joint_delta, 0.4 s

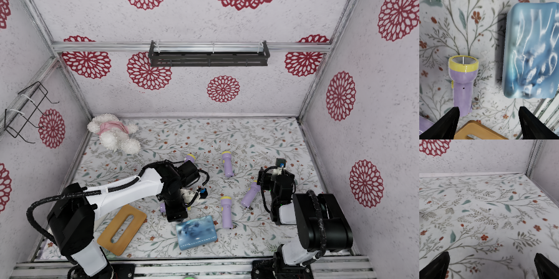R joints -2 89 14 54 6 2, 360 -334 75, 93 -14 -34, -14 -99 1, 94. L joints -50 99 74 -64 3 26, 193 59 89, -2 -5 -100, -97 -23 3, 75. Camera -139 -42 887, 64 -2 -77, -3 -100 1

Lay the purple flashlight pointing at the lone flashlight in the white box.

L623480464554544707493
